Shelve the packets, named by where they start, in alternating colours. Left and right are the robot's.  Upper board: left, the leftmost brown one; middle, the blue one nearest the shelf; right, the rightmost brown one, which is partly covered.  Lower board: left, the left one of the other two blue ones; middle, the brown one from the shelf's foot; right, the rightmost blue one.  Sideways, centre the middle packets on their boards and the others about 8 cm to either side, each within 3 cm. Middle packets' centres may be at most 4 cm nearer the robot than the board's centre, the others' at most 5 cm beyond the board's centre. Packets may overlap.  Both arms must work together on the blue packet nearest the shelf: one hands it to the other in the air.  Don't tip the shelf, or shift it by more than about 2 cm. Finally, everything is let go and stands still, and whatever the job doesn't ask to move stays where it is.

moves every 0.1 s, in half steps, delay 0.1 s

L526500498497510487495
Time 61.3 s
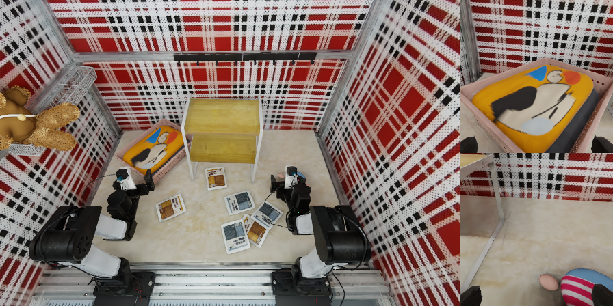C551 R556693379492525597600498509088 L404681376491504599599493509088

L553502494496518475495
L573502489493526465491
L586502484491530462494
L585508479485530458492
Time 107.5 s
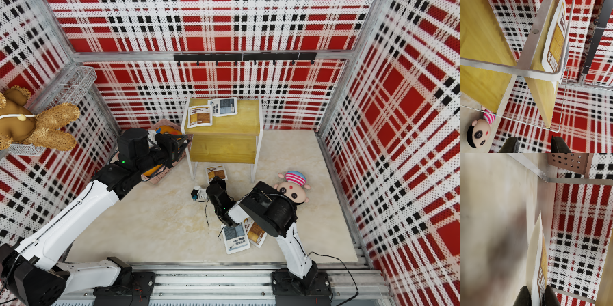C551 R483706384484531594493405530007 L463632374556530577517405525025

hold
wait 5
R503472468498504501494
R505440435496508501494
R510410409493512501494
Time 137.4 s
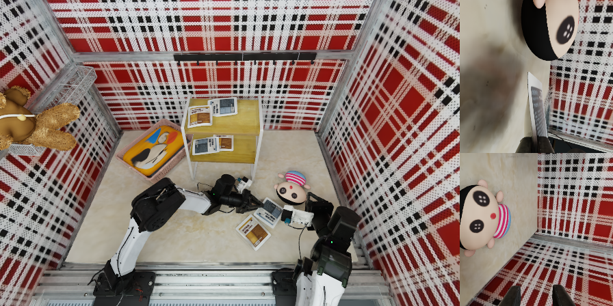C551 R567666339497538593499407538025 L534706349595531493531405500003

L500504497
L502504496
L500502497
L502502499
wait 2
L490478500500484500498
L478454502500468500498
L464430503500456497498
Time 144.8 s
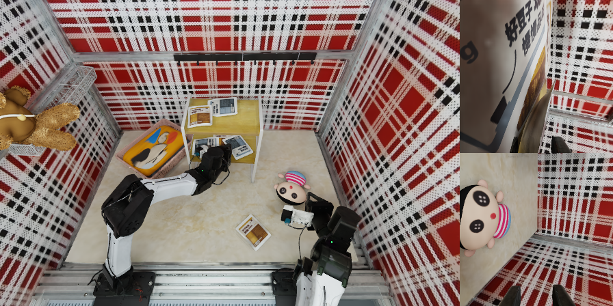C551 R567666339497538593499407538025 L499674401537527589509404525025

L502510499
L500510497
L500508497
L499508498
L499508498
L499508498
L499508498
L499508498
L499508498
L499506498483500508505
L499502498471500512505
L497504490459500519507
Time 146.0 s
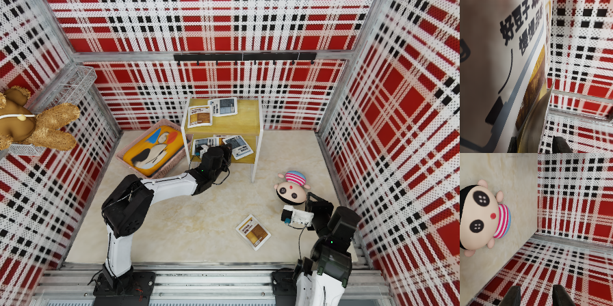C551 R567666339497538593499407538025 L500674401537529589511404527028

L491504479452500520500
L479504453464500515500
L466504430475498510500
L467494409486504505500
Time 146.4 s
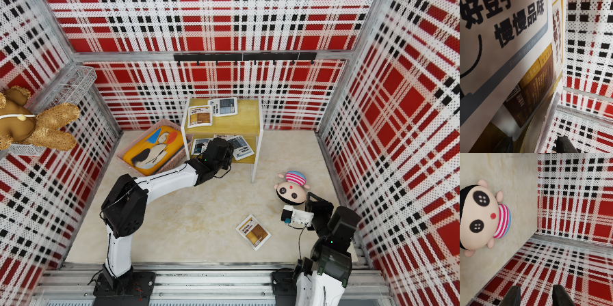C551 R567666339497538593499407538025 L499674398535547581519412543033

L481482398494510502500
L499474397497514500500
L503474429500510497500
L506470432504512495505
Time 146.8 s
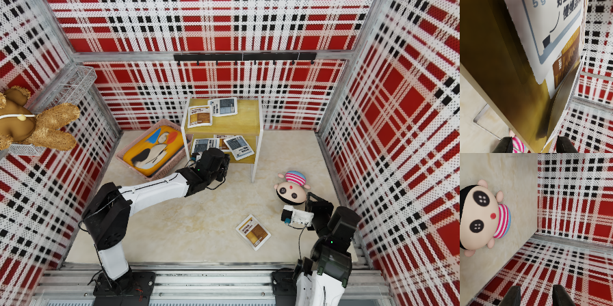C551 R567666339497538593499407538025 L497678382538554575526416547033

L504452434510512490505
L506436419515514486500
L513420439518512481500
L517422444520512480500
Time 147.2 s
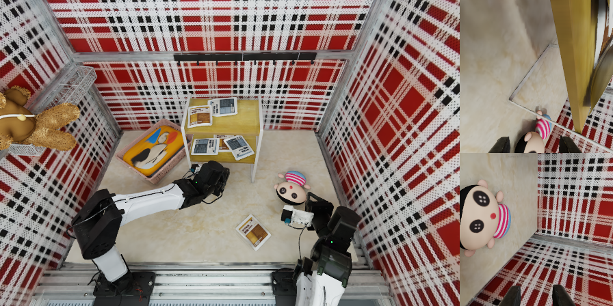C551 R567666339497538593499407538025 L496682371541558570532418548038

L516432442520512480500
L515444425518516481500
L514438443518512481500
L515438448518512478506
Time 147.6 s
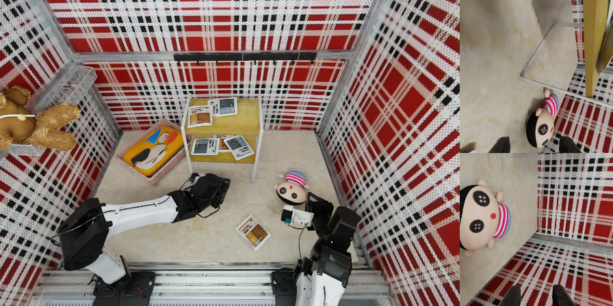C551 R567666339497538593499407538025 L497683358548557567535418544038

L517442446519512475506
L516454429518514478500
L518448448516510478500
L519448452517510476500
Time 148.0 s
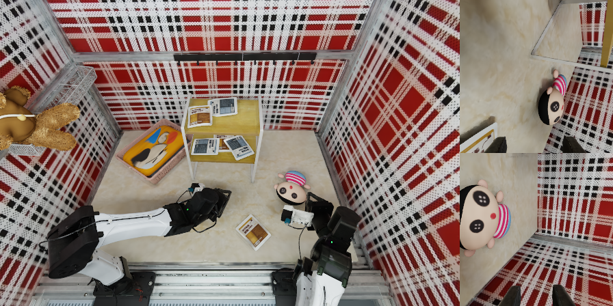C551 R567666339497538593499407538025 L498687345555556562539417540043

L517452454518510474500
L516464436517512476500
L517456454517508476500
L519454460516508475500
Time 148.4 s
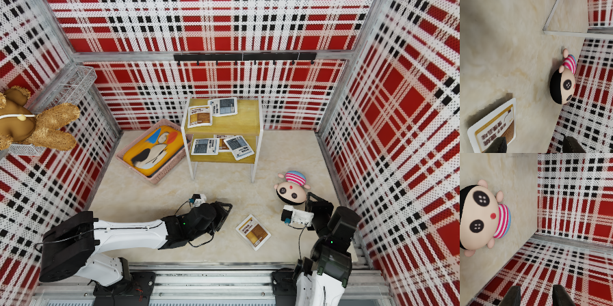C551 R567666339497538593499407538025 L499691335561555558541416536043

L521460461516508472500
L521472448515510473500
L521466461515506473500
L527472469515506473500
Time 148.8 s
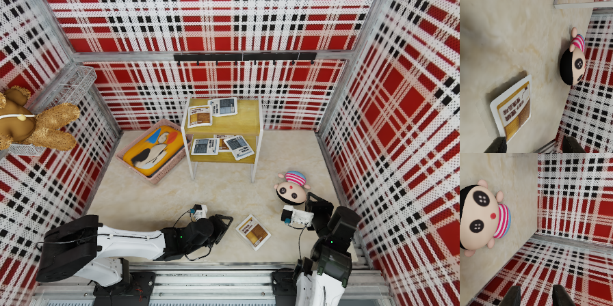C551 R567666339497538593499407538025 L499696326566553553543415531043

L528484474512506473500
L527498469512508476500
L526494472510508477500
L529466488510504474500
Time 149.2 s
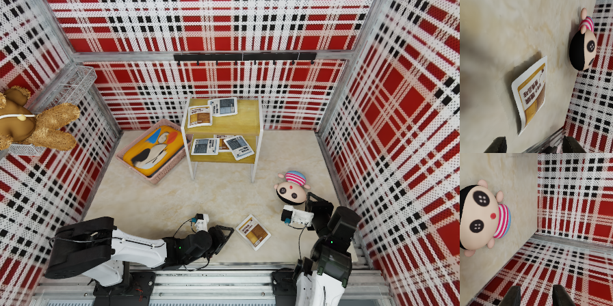C551 R567666339497538593499407538025 L500704319570551549544414527043

L533458500512502473500
L531462504510502474500
L528476501508504478500
L524478499507504479500
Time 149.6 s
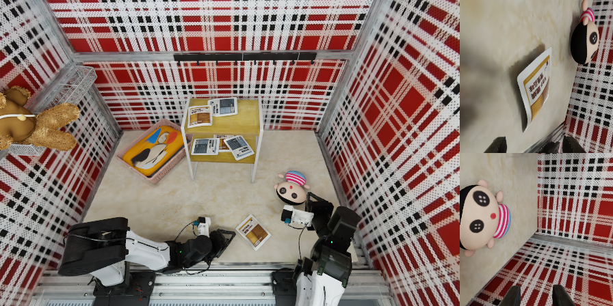C551 R567666339497538593499407538025 L502707317573548548542413525043

L527470499507504479500
L528464501508504478500
L527466502507504479500
L526470500507504479500
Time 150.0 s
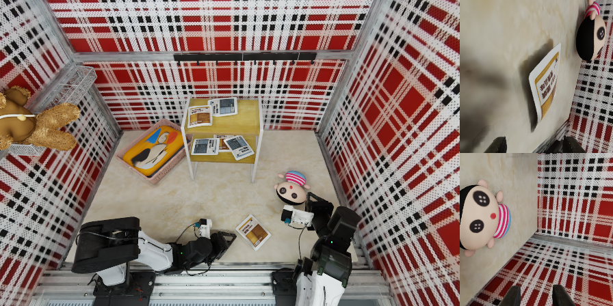C551 R567666339497538593499407538025 L502710316575548546541412524043

L524468502505502481500
L521462504506500482500
L521456507508500481500
L519456505506498482500
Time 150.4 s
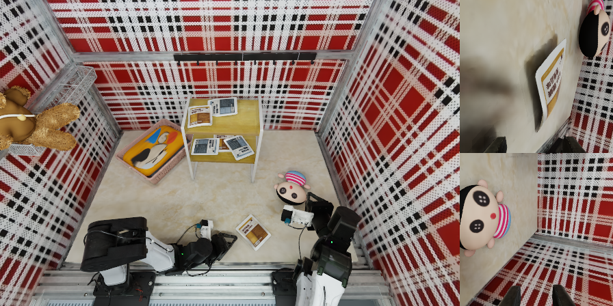C551 R567666339497538593499407538025 L503712316576547545541412523043

L518458506506498482500
L518460506505498484500
L515464506505498486500
L511472504504498489500
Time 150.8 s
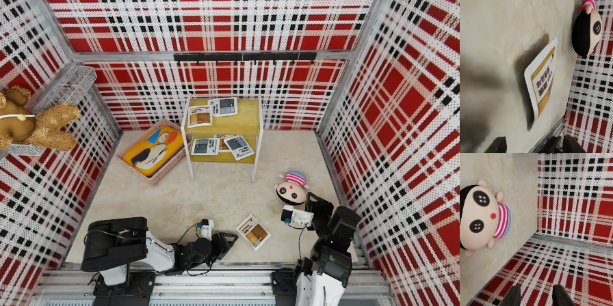C551 R567666339497538593499407538025 L504709316578543545537410522043

L508478504504498492500
L508482504502498493500
L505486504
L504490502
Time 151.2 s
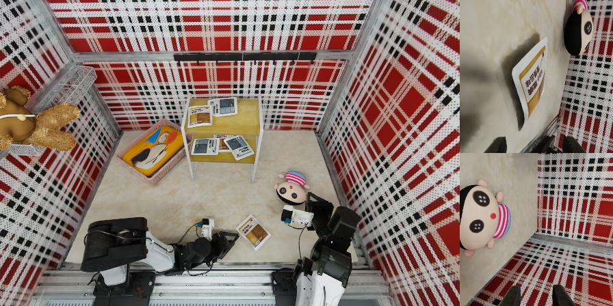C551 R567666339497538593499407538025 L505708316579540546535409521043

L503492500
L503494500
L503496500
hold
